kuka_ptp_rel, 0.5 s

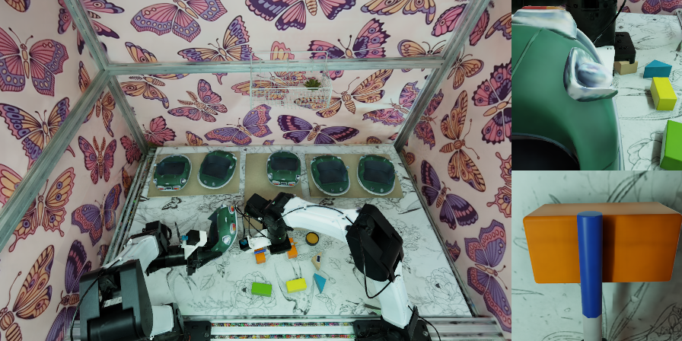R joints 52 120 92 -61 0 -51, 244 10 43, 0 1 -100, 97 23 0, 7. L joints 14 79 32 -53 76 99, 197 185 135, 21 -95 -23, -98 -22 0, 21. Camera -116 61 883, 63 1 -77, -1 -100 -2

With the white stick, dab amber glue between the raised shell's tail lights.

R: GRIP(0.0)
L: GRIP(0.0)
